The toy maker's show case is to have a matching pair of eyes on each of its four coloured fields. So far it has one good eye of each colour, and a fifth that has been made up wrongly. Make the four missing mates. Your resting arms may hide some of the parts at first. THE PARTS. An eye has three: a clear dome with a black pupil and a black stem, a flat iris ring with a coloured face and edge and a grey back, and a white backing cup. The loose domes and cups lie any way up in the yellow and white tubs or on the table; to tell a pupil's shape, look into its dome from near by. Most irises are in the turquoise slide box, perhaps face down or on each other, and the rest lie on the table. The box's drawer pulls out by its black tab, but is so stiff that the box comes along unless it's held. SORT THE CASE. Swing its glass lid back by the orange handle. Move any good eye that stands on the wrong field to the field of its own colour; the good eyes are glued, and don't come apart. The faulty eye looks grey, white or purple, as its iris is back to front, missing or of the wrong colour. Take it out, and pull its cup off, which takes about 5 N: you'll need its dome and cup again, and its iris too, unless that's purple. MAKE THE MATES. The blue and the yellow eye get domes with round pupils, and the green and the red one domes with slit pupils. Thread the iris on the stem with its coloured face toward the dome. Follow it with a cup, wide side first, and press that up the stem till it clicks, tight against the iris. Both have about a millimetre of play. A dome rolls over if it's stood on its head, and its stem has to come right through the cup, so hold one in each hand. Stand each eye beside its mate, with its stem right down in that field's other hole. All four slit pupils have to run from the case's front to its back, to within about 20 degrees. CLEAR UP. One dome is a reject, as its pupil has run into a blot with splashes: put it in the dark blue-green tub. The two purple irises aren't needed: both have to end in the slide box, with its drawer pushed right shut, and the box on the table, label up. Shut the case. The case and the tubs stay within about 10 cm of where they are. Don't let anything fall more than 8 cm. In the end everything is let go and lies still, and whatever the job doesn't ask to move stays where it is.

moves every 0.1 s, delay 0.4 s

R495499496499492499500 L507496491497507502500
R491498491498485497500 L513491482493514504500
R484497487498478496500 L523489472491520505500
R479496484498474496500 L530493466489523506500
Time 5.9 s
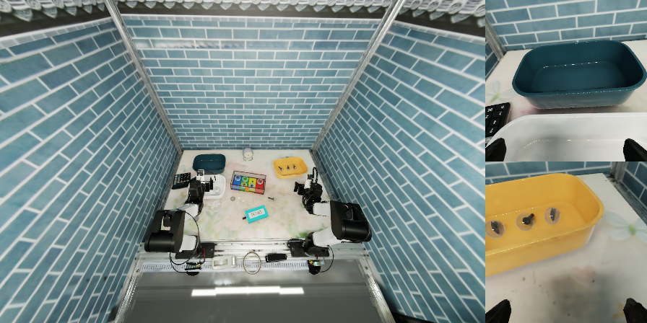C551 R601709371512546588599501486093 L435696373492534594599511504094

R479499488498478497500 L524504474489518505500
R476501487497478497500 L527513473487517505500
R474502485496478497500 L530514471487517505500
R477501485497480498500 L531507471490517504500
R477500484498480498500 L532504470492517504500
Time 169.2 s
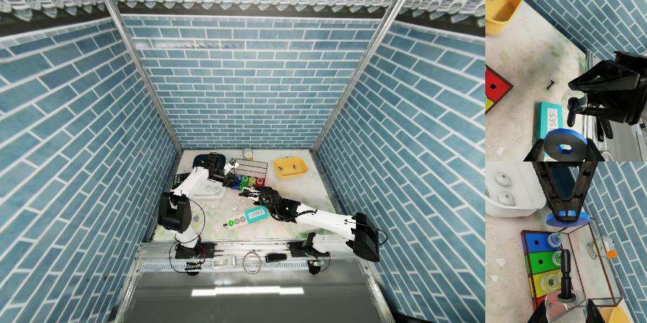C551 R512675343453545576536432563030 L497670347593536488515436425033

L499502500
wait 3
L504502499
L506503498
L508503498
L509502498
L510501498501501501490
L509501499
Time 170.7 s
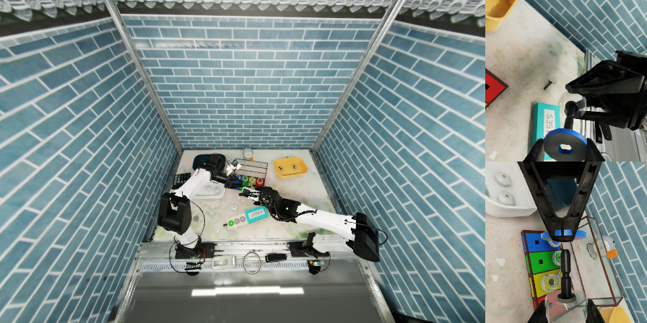C551 R512675343453545576536432563030 L500671346592536487515435426033

hold
L502499500
L502497500
L502497500
L501498500
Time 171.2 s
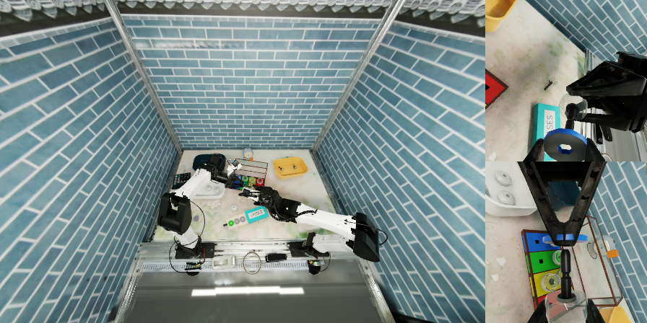C551 R512675343453545576536432563030 L500671346592536487515435426033

hold
hold
hold
hold
hold
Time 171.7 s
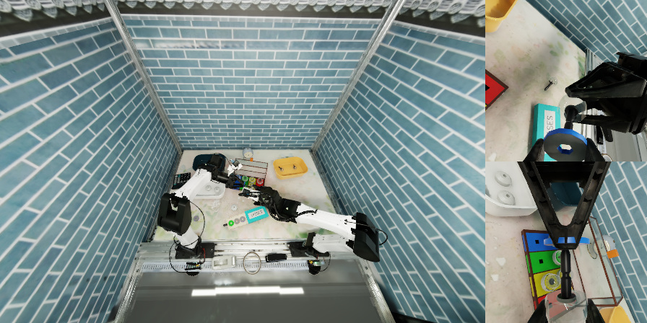C551 R512675343453545576536432563030 L501671346592537487515435425033

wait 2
L501498500
L502498500
L503499499
L503500500
L503501500
L503503499
L503503499
L504504498
L505504498
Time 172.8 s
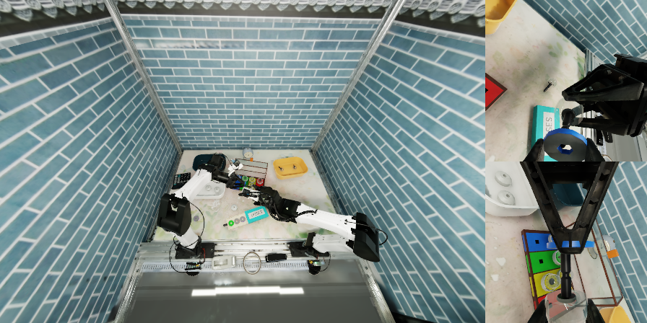C551 R512675343453545576536432563030 L502670345592537487515436425033

L505504497
R499498501 L507503497
R498497501 L508503496
R497498500 L510504495
R496497500 L512504494
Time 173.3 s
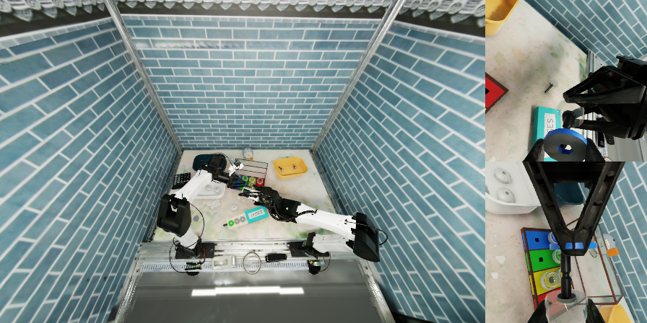C551 R512676343454546576536431563030 L503671346592537489516436425033

R496496500 L500500500500500500490
R495495500501498503490 L500500500
R494494500501498503490
R494495500501498503490
R494494500501498503490 L495498501
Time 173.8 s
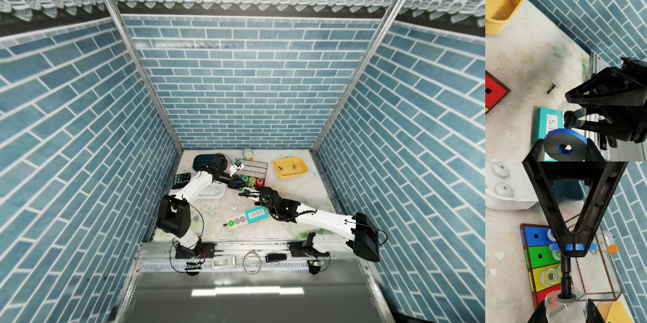C551 R513676344456547576536431563030 L504672346592538490519437425033

R495494500501498503490 L490496502
R495495500501499503490 L490496502
R498497500 L491497500
L491499499
R503502501 L491500499498502499490
R505503501500502497490 L490499500498503498490
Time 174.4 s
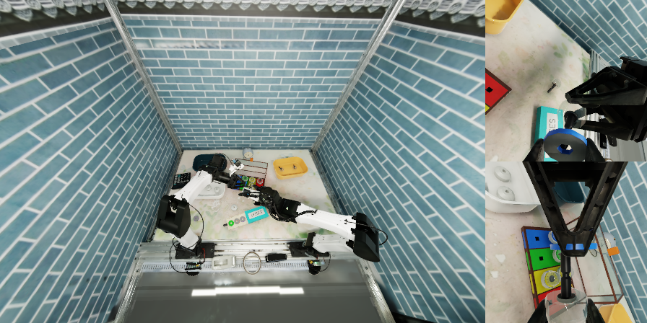C551 R513676343454546576536432564030 L503671346592539490519437425033

R506505501499502496490 L490499500498503497490
R507506501499502496490 L489500501497503497490
R506506501499502496490 L492503500496502498490
R506506501499502496490 L495503500496502498490
R505505501499502497490 L497503500496501498490
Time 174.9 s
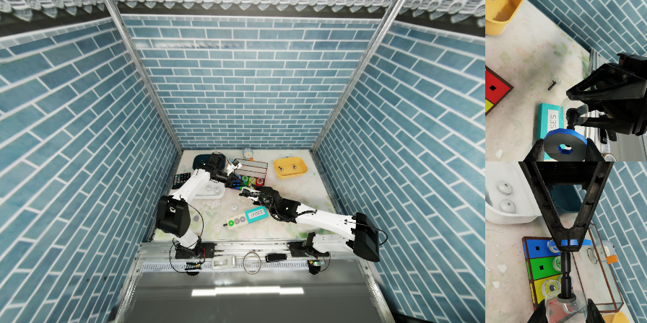C551 R510674343450543575537432564030 L500669346591539490518439423033

R504503501 L498502502496501498490
R503502501 L498502503496500498490
L498502503497500498490
L498503502497500498490
L499502501
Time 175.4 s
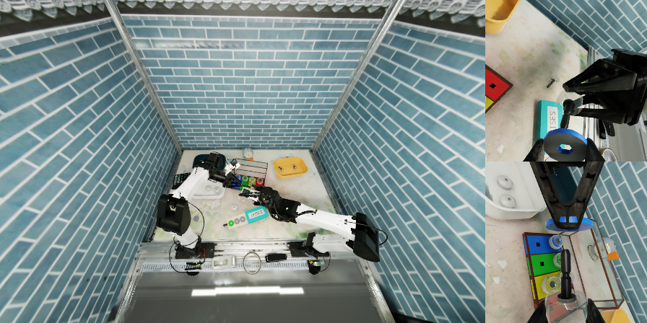C551 R511675343452545575536432564030 L497669345591539488516439422033

hold
hold
hold
hold
L503502500
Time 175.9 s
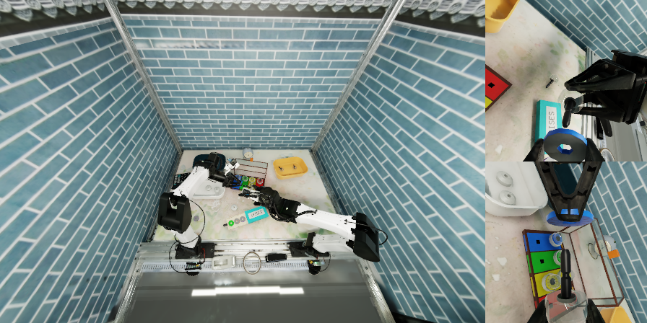C551 R512675343453545575536432564030 L497669346592537487515436424033

L506503499
L507504499
L508506498
L510507496
L511507495
L508505496
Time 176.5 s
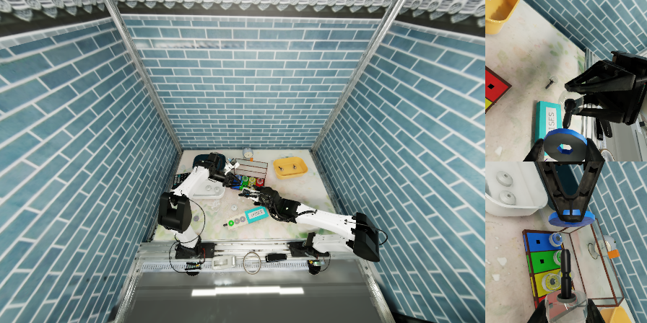C551 R512675343453545575536432564030 L497669347592536487515437424033

L505502497
L503500498
L503500497
L502500496
L502500495
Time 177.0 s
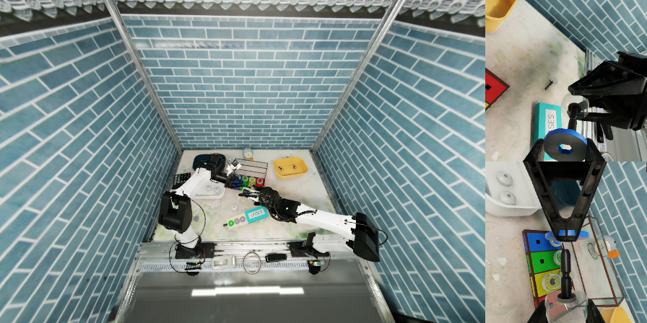C551 R512675343453545575536432564030 L500672346592536487514435425033

L502499496
L501498498
hold
hold
L499503501
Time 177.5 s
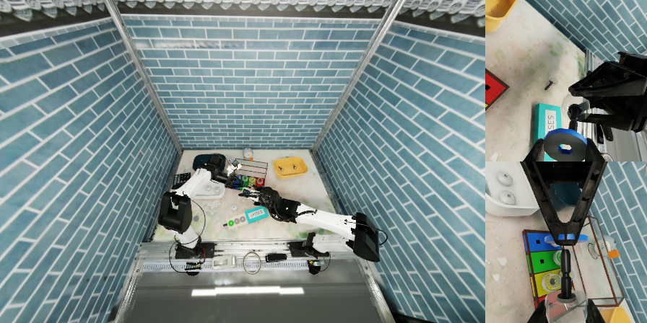C551 R512675343453545575536432564030 L500672346592536487514435425033

L499502500
hold
hold
hold
hold
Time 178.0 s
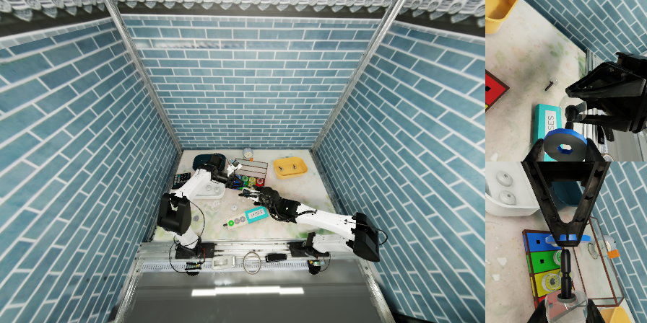C551 R512675343453545575536432564030 L500671346592536488515436424033

L500501499
L499502498
L499501498
hold
hold
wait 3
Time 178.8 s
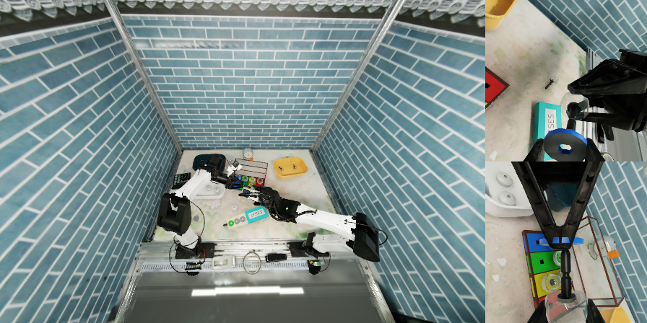C551 R512675343452545575536432564030 L500672345592537487516435425033

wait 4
L501499501
L503499501
L503498501500500499490
L504498501
L505499500
L506499499
L507500499
L506500499
L506501500
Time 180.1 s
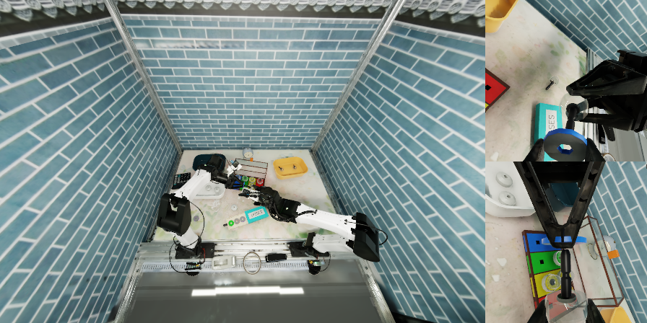C551 R512675343452545575536432564030 L500672345592537488515437424033

L506501500
L506501500
L506501499
L506501499
L507501499
